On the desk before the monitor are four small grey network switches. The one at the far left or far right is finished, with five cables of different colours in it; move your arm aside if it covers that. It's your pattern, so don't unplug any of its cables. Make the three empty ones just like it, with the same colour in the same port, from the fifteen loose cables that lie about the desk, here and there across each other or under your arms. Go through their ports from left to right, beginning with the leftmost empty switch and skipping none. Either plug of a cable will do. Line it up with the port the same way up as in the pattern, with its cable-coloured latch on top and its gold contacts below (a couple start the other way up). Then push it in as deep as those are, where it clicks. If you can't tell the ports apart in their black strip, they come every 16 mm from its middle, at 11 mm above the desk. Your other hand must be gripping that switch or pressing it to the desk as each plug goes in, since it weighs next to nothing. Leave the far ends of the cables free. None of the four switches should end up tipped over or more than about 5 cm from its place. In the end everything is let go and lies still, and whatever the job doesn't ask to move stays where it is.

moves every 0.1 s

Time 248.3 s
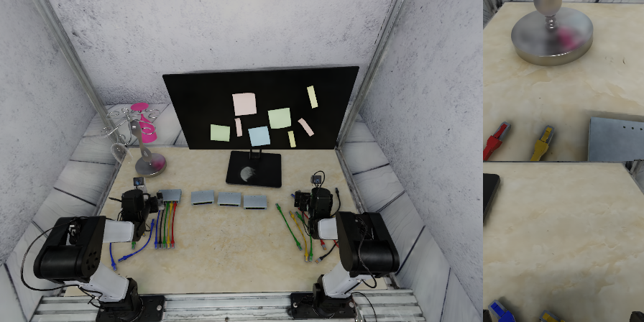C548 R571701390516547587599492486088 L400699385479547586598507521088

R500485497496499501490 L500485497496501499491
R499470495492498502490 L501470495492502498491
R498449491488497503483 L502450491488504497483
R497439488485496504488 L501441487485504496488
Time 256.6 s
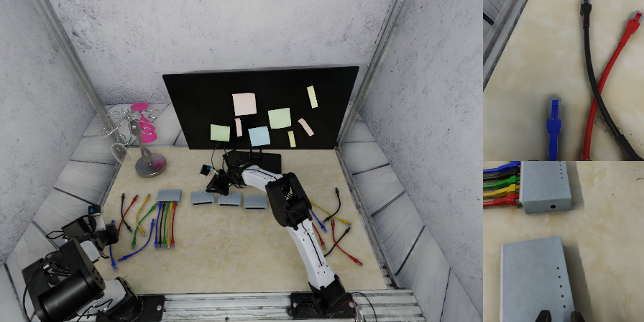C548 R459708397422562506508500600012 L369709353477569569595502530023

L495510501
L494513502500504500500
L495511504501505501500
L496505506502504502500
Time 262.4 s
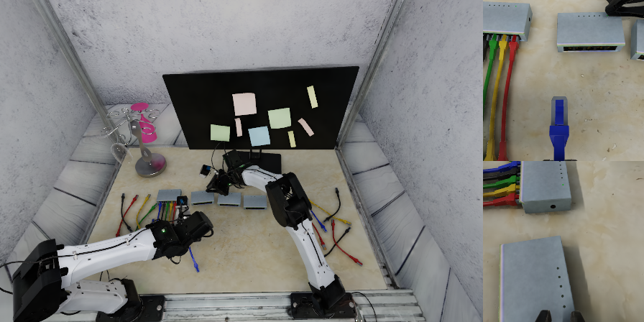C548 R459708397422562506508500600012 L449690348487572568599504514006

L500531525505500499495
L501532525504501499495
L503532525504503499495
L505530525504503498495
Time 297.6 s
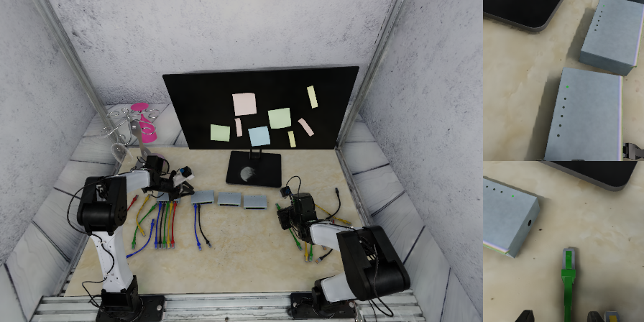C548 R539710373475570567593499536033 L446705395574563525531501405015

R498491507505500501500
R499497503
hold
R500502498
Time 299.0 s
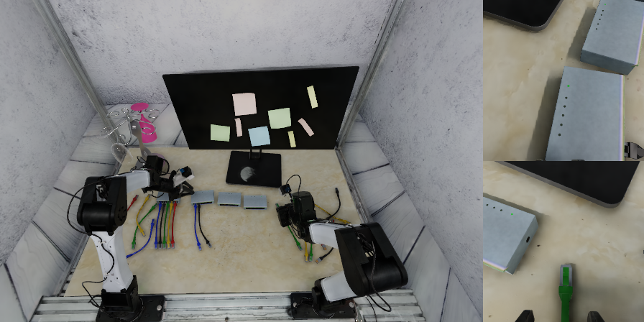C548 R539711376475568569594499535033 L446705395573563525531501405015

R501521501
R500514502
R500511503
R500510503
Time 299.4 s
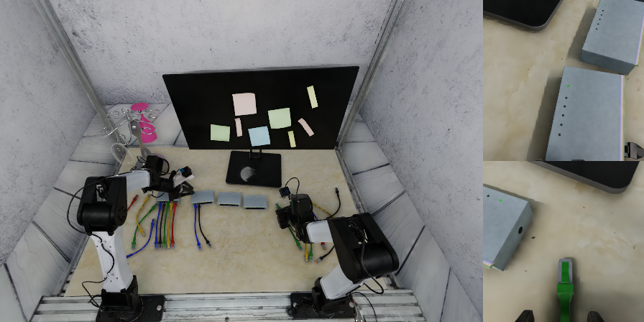C548 R539715376475569568594500535033 L446705395573563525531501405015

R500510503
R500511502
R500511501
R501509500
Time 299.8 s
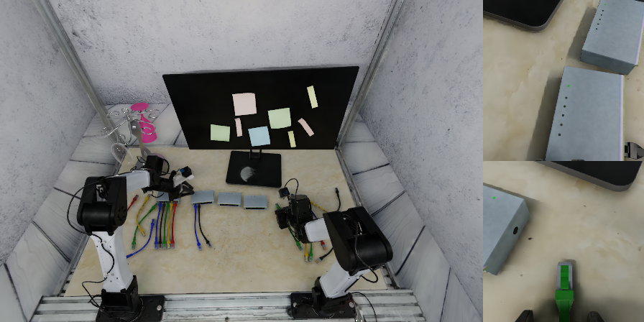C548 R538718377475568569594500535033 L446705395573563525531501405015

R501506499
R501504499
R500504498
R501505497
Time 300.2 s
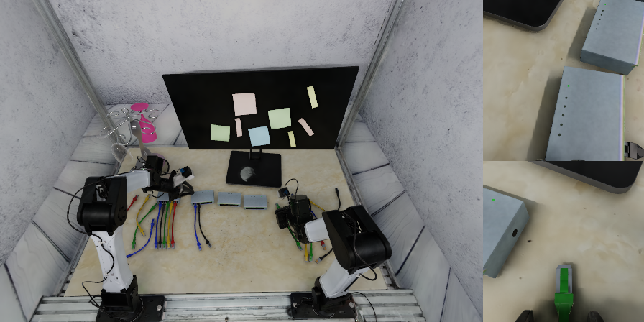C548 R538717378475567569594499535033 L446705395573563525531501405015

R501505497
R501505497
R501504498
R501502499
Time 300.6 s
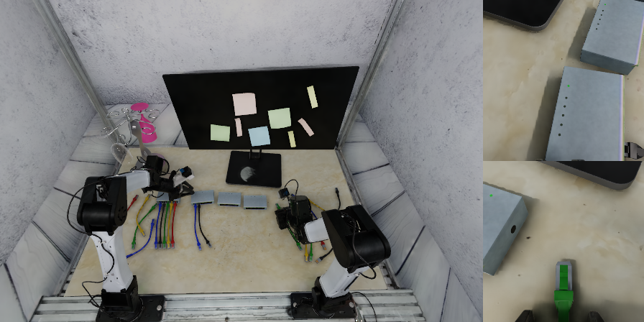C548 R538718378475568569594499534033 L446705395573563525531501405015

R500502498
R500502498
R500502498
R501502498
R501502498
R500502498
R500502498
R500502498
R501502498
R501502498499501500466
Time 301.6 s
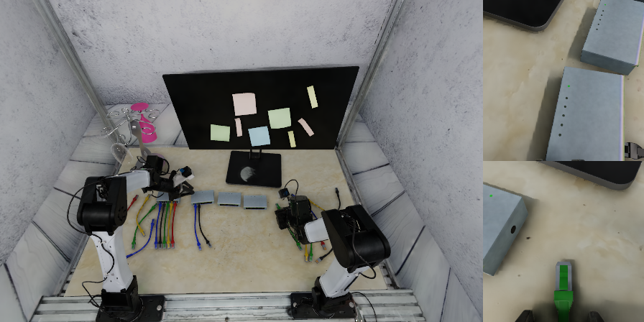C548 R539718378476567570594499534024 L446705396573563525531501405015

R501502498499501500466
R500502498499500500486
R499502498499500500495
R499502498499500500495
R499502498499500500495
R497485498
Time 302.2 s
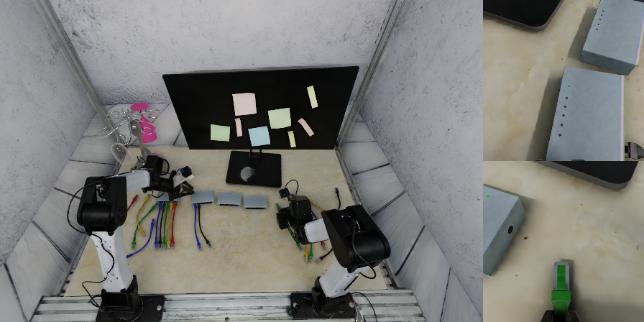C548 R539718378476568570594499533006 L446705396573563525531501405015

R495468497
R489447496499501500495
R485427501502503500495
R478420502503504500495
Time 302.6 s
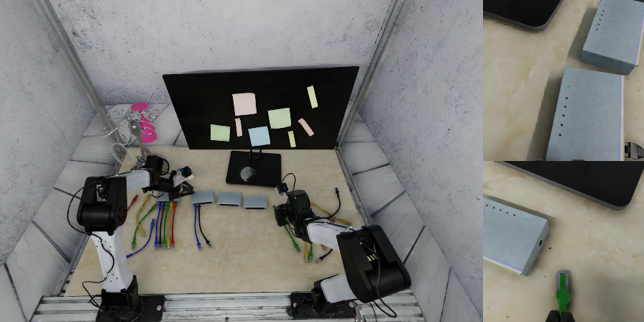C548 R536707375476569568594499534000 L446705396573563525531501405015

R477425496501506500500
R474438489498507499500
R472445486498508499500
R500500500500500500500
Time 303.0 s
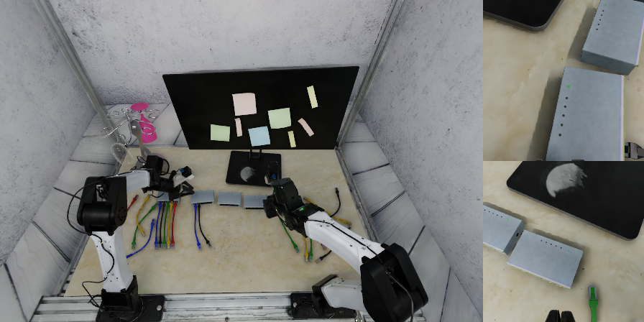C548 R523686372476569568594499535000 L446705396573563525531501405015

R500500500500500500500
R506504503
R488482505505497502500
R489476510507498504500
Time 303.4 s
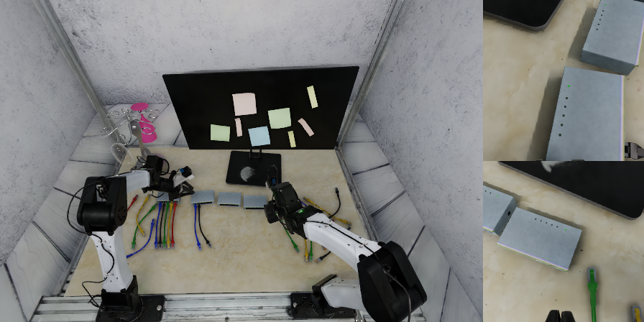C548 R526693369479574564594498533000 L446705396573563525531501405015

R493476512507499504500
R493476512507499504500
R499484514509499505514
R507496514509499505509
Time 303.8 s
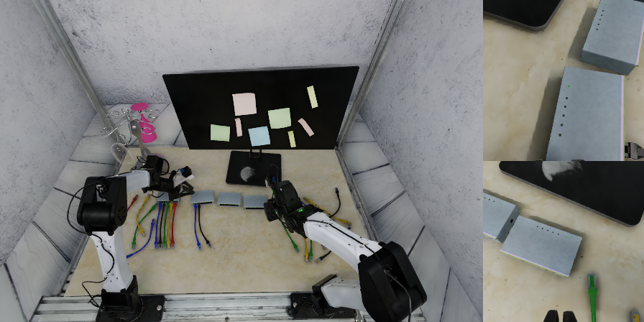C548 R526691371478572566594498533007 L446705396573563525531501405015

R513510512509499504526
R516520509508499503518
R507512508507498502512
R503509509508497503508
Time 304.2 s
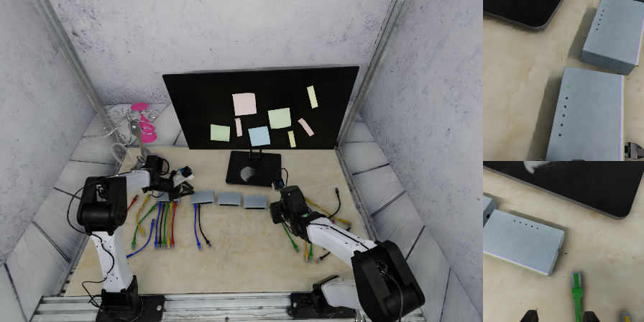C548 R531697373478569569595499531030 L446705396573563525531501405015

R502507510508497503508
R504512507507498502500
R503510506506498502500
R500506506506498502500
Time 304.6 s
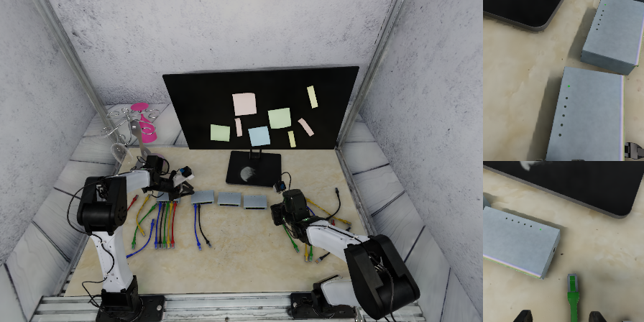C548 R532702374477567570595500532036 L446705396573563525531501405015

R500503506506498502500
R500504505505498501500
R501506503505498501500
R502507503504498501500
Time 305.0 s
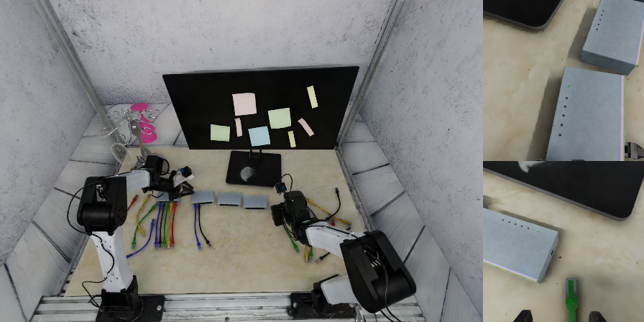C548 R533704374476565572595500532036 L446705396573563525531501405015

R502508503504499501500
R501504503504499501500
R499501502504498501500
R499498502504498501500
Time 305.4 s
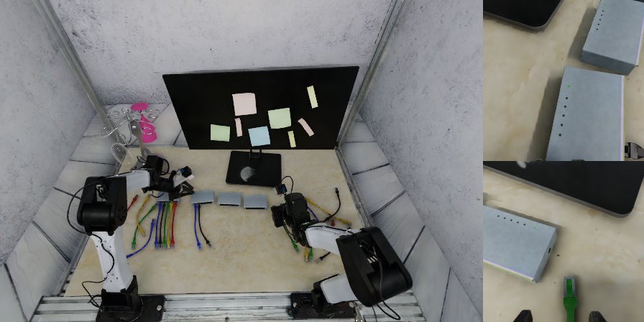C548 R533706375475564573595500532036 L446705396573563525531501405015

R500498502503499501500
hold
hold
hold
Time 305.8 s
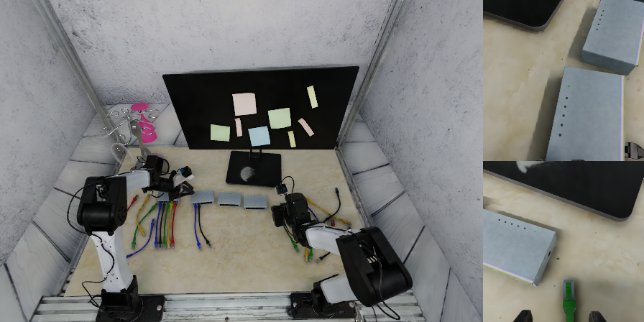C548 R533705375475563573595500533036 L446705396573563525531501405015

hold
hold
hold
hold
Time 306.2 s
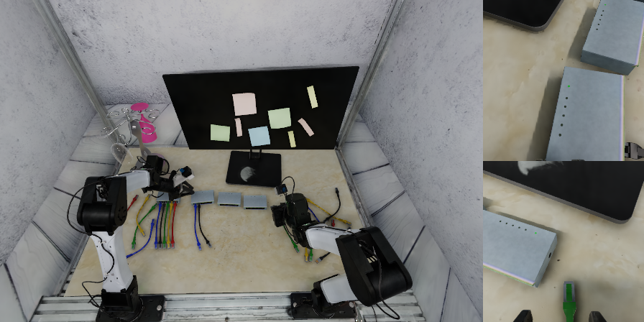C548 R533705375474562574594500533036 L446705396573563525531501405015

hold
hold
R500507502500499499500
R500511504
R500513505
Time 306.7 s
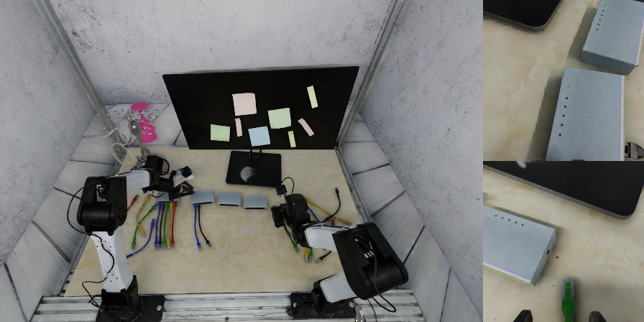C548 R533708376474564573594500534036 L446705396573563525531501405015

R499509505501498500500
R498502505
R498501505
R498502505
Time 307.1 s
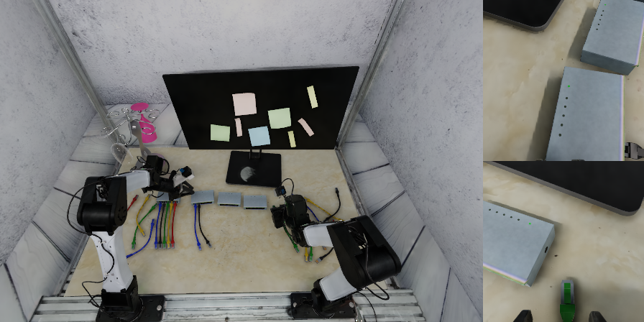C548 R533710376474563573594499535036 L446705396573563525531501405015

R498505504
R499506504
R499503503
R499500503
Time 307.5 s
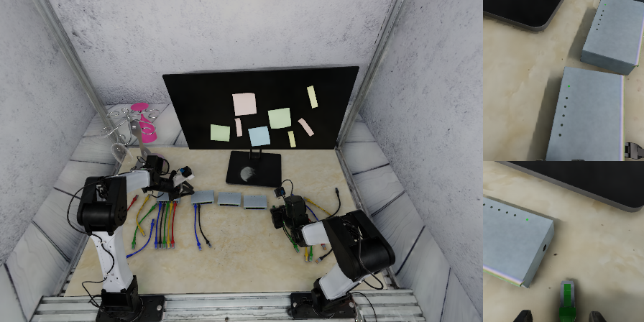C548 R533713377473564572594499535036 L446705396573563525531501405015

R499498503
R499498502
hold
hold
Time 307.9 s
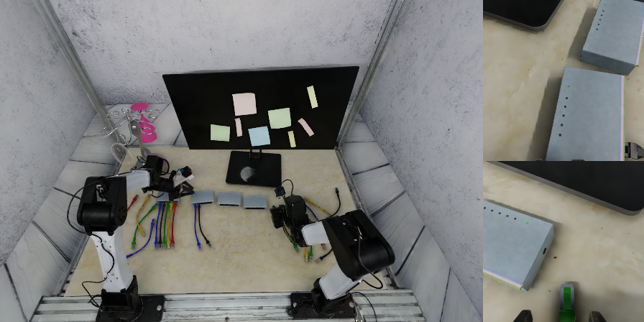C548 R533713378473563573594499535036 L446705396573563525531501405015

hold
R499493501
R499486501
R499480500
R499474502
R499479503
